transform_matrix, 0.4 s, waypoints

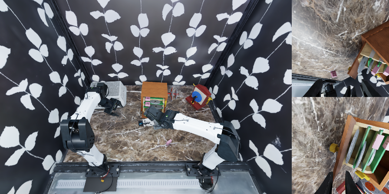R 268 -17 164, 58 8 -81, 79 17 58, 22. L 321 224 177, 11 -51 -85, 86 -38 34, 59. Camera -122 56 856, 64 -1 -77, -1 -100 1
right matrix: -0.186 0.795 0.578 0.268 0.982 0.170 0.082 -0.017 -0.033 0.582 -0.812 0.164; gripper: 0.022
left matrix: 0.500 0.859 0.111 0.321 0.769 -0.381 -0.514 0.224 -0.399 0.342 -0.851 0.177; gripper: 0.059

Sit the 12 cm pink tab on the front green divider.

right matrix: -0.530 0.846 0.061 0.169 0.848 0.530 0.026 -0.105 -0.010 0.066 -0.998 0.104; gripper: 0.021
left matrix: 0.501 0.858 0.112 0.321 0.769 -0.381 -0.513 0.224 -0.398 0.344 -0.851 0.177; gripper: 0.060
